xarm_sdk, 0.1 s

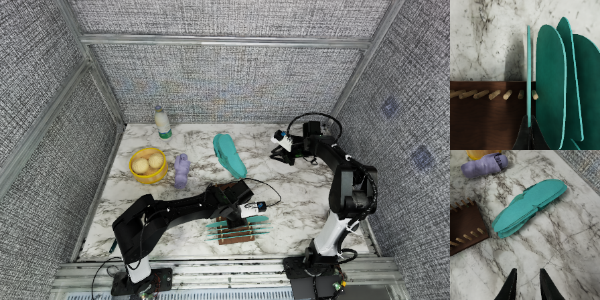R 419 -227 142, 35 70 -63, 89 -45 -1, 25. L 174 -65 61, 3 -42 -91, -100 -5 -2, 1. Camera -123 50 896, 61 -7 -79, -8 -100 3
right.set_servo_cartesian([419.4, -227.5, 142.0, -178.9, -51.2, 62.2])
right.set_gripper_position(233)
left.set_servo_cartesian([174.2, -64.6, 61.1, -178.9, -25.0, -87.9])
left.set_gripper_position(12)

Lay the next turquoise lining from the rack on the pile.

right.set_gripper_position(239)
left.set_servo_cartesian([175.5, -66.8, 60.9, -179.7, -25.0, -87.7])
left.set_gripper_position(0)
